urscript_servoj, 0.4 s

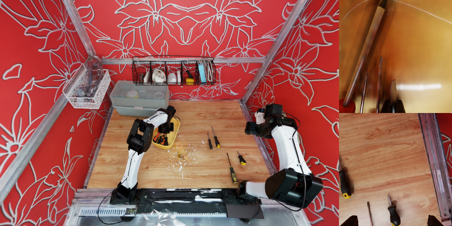R joints -16 77 75 -63 -2 -3, 292 -394 215, 41 -11 -91, -24 -97 1, 70. L joints -26 130 100 -54 -2 -27, 412 109 16, 10 0 -100, 1 -100 0, 5. Camera -124 78 890, 64 1 -77, 0 -100 -1
servoj([-0.2778, 1.3373, 1.3018, -1.1059, -0.0335, -0.0525]) # right
rq_move(63) # right
servoj([-0.4542, 2.2734, 1.7474, -0.9438, -0.0398, -0.4710]) # left
rq_move(242) # left

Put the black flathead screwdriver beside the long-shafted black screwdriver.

servoj([-0.4566, 2.2233, 1.9354, -1.1912, -0.0540, -0.4721]) # left
rq_move(255) # left
